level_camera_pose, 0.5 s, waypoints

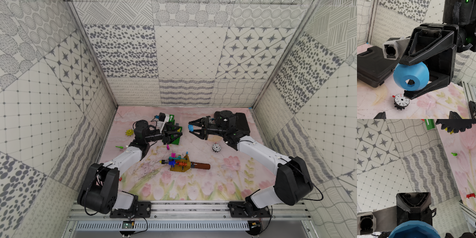R 79 614 450, -94 22 27, 11 92 -37, 46. L 8 613 425, 97 0 24, 22 -35 -91, 57. Camera 888, 1 77 64, 100 -2 0
R520654362406522527511592463046 L502653356597500524522465409057

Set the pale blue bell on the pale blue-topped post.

R520650362405519527509594466000 L502651357597499523522468408058
